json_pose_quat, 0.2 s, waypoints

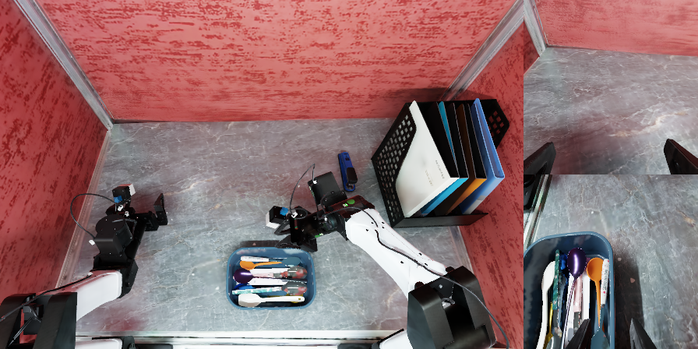R 272 -62 121, -10 72 -68, 99 0 -15, 30. L 389 313 107, 94 0 -34, 3 -100 8, 90. Camera 51 -7 871, 48 -1 -88, 0 -100 1
{"right": {"position": [0.272, -0.062, 0.121], "rotation": [0.326, -0.669, -0.627, -0.230], "gripper": 0.030}, "left": {"position": [0.389, 0.313, 0.107], "rotation": [0.025, 0.817, 0.038, 0.574], "gripper": 0.090}}

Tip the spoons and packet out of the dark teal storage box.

{"right": {"position": [0.271, -0.061, 0.116], "rotation": [0.325, -0.669, -0.628, -0.229]}}
